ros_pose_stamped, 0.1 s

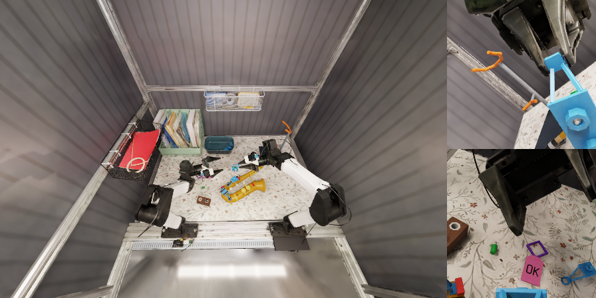R 275 -45 261, -3 94 -33, 95 13 29, 15. L 287 76 253, 21 -97 10, -65 -21 -73, 62. Camera -125 54 897, 63 0 -77, -1 -100 -1
right_pose: {position: {x: 0.2751, y: -0.0447, z: 0.2613}, orientation: {x: -0.467, y: -0.667, z: -0.464, w: 0.349}}
right_gripper: {position: 0.0152}
left_pose: {position: {x: 0.2868, y: 0.0762, z: 0.2531}, orientation: {x: 0.307, y: -0.597, z: 0.714, w: 0.195}}
left_gripper: {position: 0.0624}

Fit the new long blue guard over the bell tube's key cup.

right_pose: {position: {x: 0.2772, y: -0.0348, z: 0.2881}, orientation: {x: -0.332, y: -0.712, z: -0.535, w: 0.312}}
right_gripper: {position: 0.0000}
left_pose: {position: {x: 0.2869, y: 0.0762, z: 0.2533}, orientation: {x: 0.307, y: -0.597, z: 0.715, w: 0.195}}
left_gripper: {position: 0.0635}
